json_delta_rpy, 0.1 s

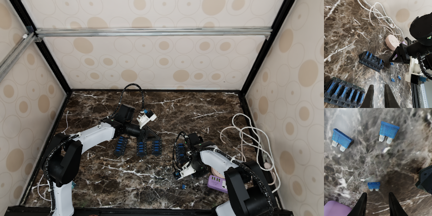R 221 -231 25, 4 1 -100, 92 39 4, 34. L 349 -50 135, -9 -89 -44, -80 -20 57, 15. Camera -100 -74 929, 62 -1 -79, -2 -100 -1

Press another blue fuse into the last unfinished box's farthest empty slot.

{"right": {"position": {"x": -0.5, "y": 0.0, "z": -1.7}, "rotation": {"roll": -0.2, "pitch": 0.3, "yaw": -0.1}}, "left": {"grip": 0.17}}
